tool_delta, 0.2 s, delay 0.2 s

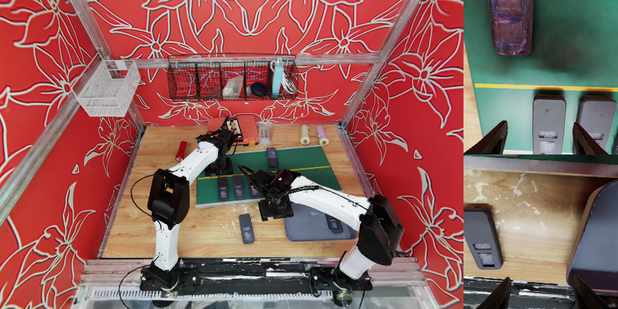R 140 769 294, 1 100 -2, 99 -1 14, 65. L -71 774 488, -4 99 15, 99 2 10, 67. Camera 864, -2 79 61, 100 2 0

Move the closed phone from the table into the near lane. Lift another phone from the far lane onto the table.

R498443518500500503499 L568480509498511506501
